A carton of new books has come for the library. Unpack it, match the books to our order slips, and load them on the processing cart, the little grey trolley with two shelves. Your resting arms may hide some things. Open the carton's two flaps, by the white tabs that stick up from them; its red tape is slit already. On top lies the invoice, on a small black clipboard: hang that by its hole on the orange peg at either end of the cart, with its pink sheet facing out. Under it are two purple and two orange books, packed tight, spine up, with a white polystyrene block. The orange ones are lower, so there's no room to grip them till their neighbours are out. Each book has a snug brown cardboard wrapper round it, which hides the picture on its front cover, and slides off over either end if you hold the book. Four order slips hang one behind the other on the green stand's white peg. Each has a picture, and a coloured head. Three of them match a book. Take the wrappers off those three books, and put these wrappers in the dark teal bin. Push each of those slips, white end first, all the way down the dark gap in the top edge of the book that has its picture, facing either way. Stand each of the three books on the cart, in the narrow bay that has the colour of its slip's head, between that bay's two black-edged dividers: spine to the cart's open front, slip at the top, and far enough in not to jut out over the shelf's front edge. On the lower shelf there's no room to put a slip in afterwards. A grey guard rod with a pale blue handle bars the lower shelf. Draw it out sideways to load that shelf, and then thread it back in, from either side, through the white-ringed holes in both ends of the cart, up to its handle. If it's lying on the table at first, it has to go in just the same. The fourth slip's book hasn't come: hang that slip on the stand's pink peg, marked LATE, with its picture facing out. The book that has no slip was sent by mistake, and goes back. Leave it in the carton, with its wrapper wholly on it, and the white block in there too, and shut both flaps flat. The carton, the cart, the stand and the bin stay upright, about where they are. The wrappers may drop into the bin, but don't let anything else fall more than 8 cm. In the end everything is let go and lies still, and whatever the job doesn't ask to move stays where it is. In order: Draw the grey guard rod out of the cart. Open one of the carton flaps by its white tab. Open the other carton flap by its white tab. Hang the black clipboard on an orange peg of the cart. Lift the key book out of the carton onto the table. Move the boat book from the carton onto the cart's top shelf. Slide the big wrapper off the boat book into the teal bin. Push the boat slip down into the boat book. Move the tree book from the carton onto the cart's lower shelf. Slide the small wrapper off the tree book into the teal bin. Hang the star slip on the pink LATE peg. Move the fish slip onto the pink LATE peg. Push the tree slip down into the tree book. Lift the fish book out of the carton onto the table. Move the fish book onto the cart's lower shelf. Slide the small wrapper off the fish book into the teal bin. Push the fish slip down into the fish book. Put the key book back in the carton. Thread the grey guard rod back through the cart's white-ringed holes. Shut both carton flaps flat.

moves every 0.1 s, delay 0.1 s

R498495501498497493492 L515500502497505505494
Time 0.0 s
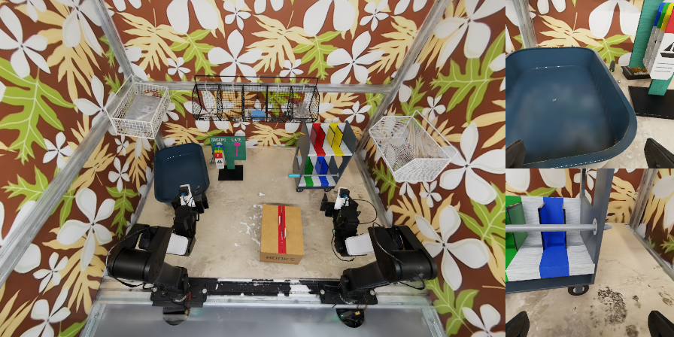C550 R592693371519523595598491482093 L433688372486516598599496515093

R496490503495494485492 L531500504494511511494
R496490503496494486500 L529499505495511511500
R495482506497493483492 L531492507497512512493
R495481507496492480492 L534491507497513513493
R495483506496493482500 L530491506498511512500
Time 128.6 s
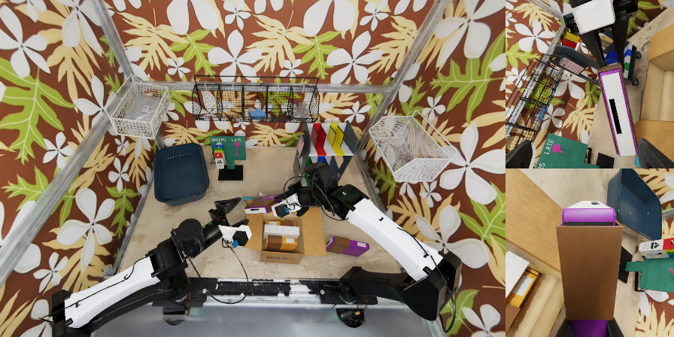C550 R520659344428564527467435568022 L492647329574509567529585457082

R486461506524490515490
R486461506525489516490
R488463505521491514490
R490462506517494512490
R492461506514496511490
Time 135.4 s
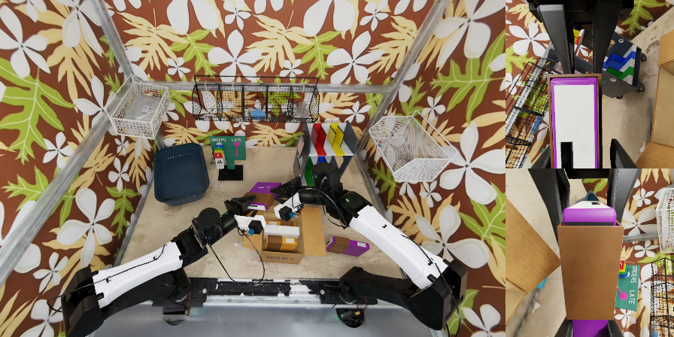C550 R516649346416544532472415544022 L503650339574508566529586458038

L500498500501500500492
L500498500501500500492
L500498500501500500492
L500498500501500500492
L500498500500500500492
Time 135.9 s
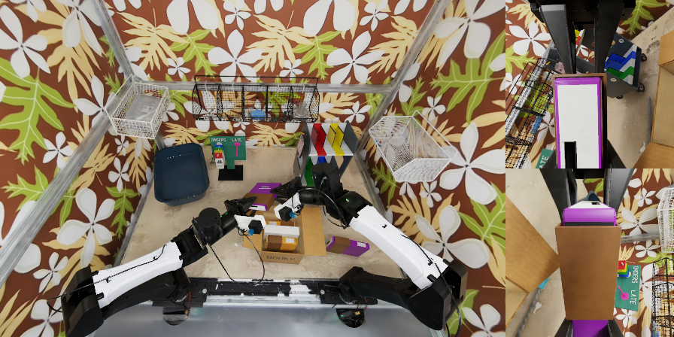C550 R516649345416545532471415544022 L503650339574508567529586458026

L500499500500500500495
L500498500500500500495
L497499496500499500506
L495499492
L492498488
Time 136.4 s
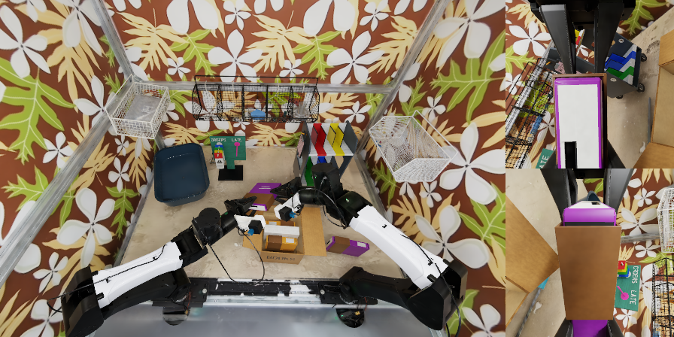C550 R516649345416545532471415544022 L503650339574508567529586458026

L491498487
L491499487
L492501487
R501502500 L492502487
R501502500 L492502488
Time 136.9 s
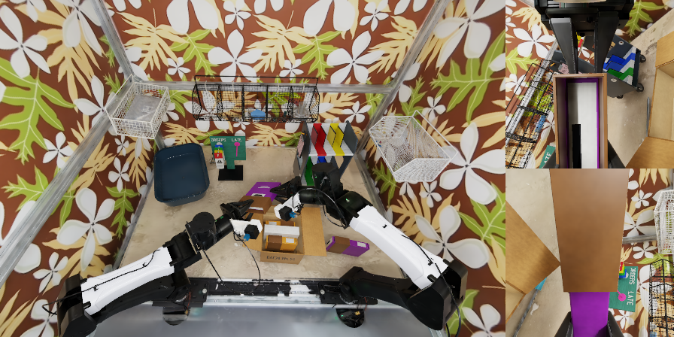C550 R516648345416543532472414543022 L500647334574507566529586459026

R501503500 L492503488499499501500
R501503501 L492504488
R501503501 L491505488498498502500
R501503501 L490506488498497502500
R500503500 L487504478498499503500
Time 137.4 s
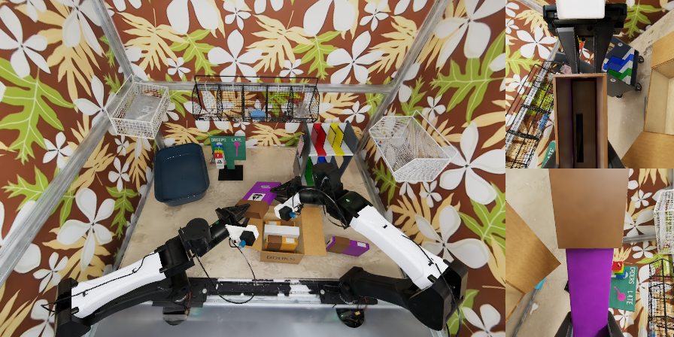C550 R516648346416543532472414543022 L497646329574507566529587459026

R500502500 L484503469497500503500
L473502481498500504500
L461502500499496504500
L459504514499493504500
R499501499 L465509513500496506500
